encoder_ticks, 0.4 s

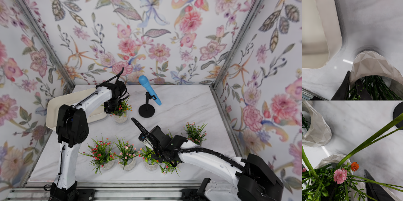R joints 49 77 44 -32 3 -12, 201 -82 84, 31 27 -91, 85 -51 14, 49. L joints -21 132 116 -72 -13 -34, 437 176 78, 10 21 -97, 24 -95 -18, 12. Camera -58 -59 794, 64 0 -77, -1 -100 0
2610,2926,2550,1679,2087,1911,49,1808,3551,3363,1226,1902,1656,12

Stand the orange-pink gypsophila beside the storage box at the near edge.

2615,2872,2540,1693,2083,1919,56,1803,3521,3378,1216,1900,1657,0
